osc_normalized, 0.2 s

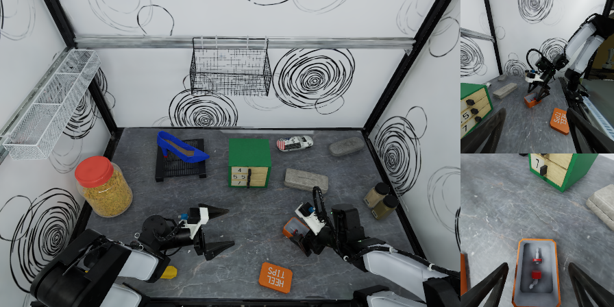R 245 -182 45, 51 52 -69, 72 -70 0, 89. L 186 61 194, 16 -98 8, -99 -16 0, 90. Camera -117 58 861, 64 -1 -76, 0 -100 1

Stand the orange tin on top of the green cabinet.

[-0.001, 0.021, -0.059, -0.005, 0.040, 0.010, -0.90, 0.000, 0.000, 0.000, 0.000, 0.000, 0.000, -0.94]
